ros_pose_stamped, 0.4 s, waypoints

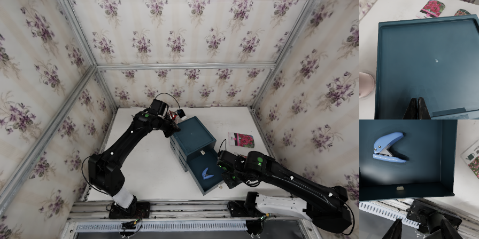R 97 -182 193, 19 2 -98, 44 -90 7, 43. L 337 54 250, 25 -65 -71, -93 -37 1, 0. Camera -133 49 889, 65 0 -76, -1 -100 0
right_pose: {position: {x: 0.0967, y: -0.1823, z: 0.1931}, orientation: {x: 0.969, y: 0.227, z: 0.095, w: 0.012}}
right_gripper: {position: 0.0435}
left_pose: {position: {x: 0.3370, y: 0.0543, z: 0.2502}, orientation: {x: 0.768, y: -0.517, z: 0.309, w: 0.217}}
left_gripper: {position: 0.0000}

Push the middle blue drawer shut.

right_pose: {position: {x: 0.0597, y: -0.1590, z: 0.1690}, orientation: {x: 0.961, y: 0.244, z: 0.125, w: 0.029}}
right_gripper: {position: 0.0448}
left_pose: {position: {x: 0.3370, y: 0.0542, z: 0.2502}, orientation: {x: 0.768, y: -0.517, z: 0.310, w: 0.217}}
